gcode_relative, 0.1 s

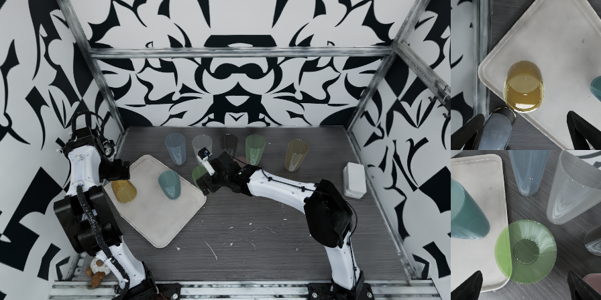R 380 124 119, 51 49 -70, 69 -72 0, 89. L 357 464 144, 23 4 -97, 13 -99 0, 90. Camera -118 66 894, 63 -1 -78, 0 -100 0

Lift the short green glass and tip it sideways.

T1 G91 G1 X5.8 Y5.8 Z-11.0 A0.0 B0.0 C0.0 S90.0
T2 G91 G1 X0.0 Y0.0 Z0.0 A0.0 B0.0 C0.0 S89.7
